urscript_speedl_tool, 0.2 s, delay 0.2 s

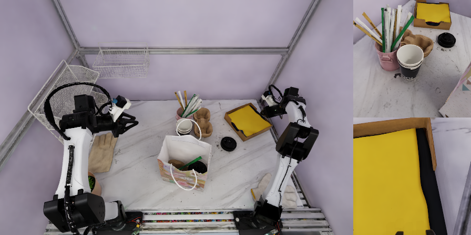R 525 775 667, -19 84 51, 95 2 32, 16. L -171 546 424, 77 45 45, 52 -4 -86, 22. Camera 876, 0 78 63, 100 0 0

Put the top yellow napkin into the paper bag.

speedl(in_tool([0.000, 0.000, 0.000, 0.00, 0.00, 0.00]), a=5) # right
rq_move(215) # right
speedl(in_tool([0.000, -0.003, 0.000, -0.03, 0.01, 0.01]), a=5) # left
rq_move(193) # left
